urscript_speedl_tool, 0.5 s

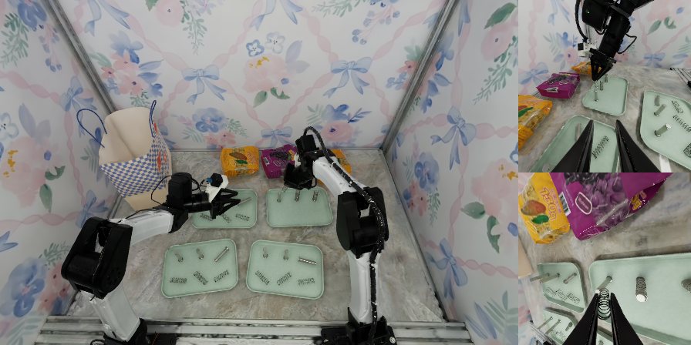R 83 780 600, -37 88 31, 90 42 -12, 16. L -103 720 499, 92 25 31, 33 -2 -95, 30. Camera 878, -3 76 64, 100 3 0

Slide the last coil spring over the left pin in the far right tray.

speedl(in_tool([-0.004, -0.008, 0.004, 0.00, 0.00, 0.00]), a=5) # right
rq_move(255) # right
speedl(in_tool([0.000, 0.000, 0.000, 0.00, 0.00, 0.00]), a=5) # left
rq_move(170) # left
